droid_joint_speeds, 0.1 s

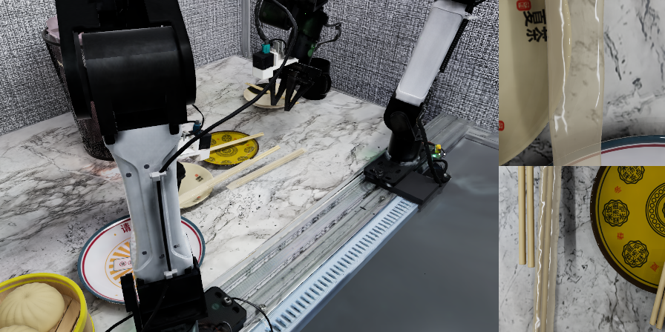R joints 16 81 58 -59 -24 -69, 229 -168 127, 2 42 -91, 100 -5 0, 33. L joints -27 86 50 -51 12 64, 203 163 58, -5 -20 -98, -100 4 4, 14. Camera -282 464 516, 57 -60 -57, -72 -69 0

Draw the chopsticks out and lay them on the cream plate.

[0.18, 0.13, 0.05, -0.03, -0.03, -0.04, 0.64, 0.16, 0.08, 0.09, 0.07, -0.09, -0.12, 0.92]
